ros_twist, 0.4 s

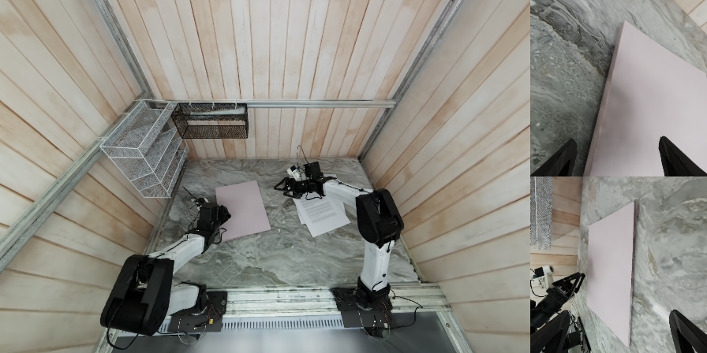R 434 -28 100, 18 83 -52, 18 -55 -82, 93. L 341 271 53, 74 1 -67, 40 -81 43, 75. Camera -50 62 802, 63 -1 -77, -2 -100 0

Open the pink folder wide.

right_twist: {linear: {x: 0.019, y: 0.085, z: -0.026}, angular: {x: 0.25, y: 0.24, z: 0.24}}
right_gripper: {position: 0.093}
left_twist: {linear: {x: 0.000, y: -0.001, z: 0.000}, angular: {x: 0.00, y: 0.01, z: -0.02}}
left_gripper: {position: 0.074}
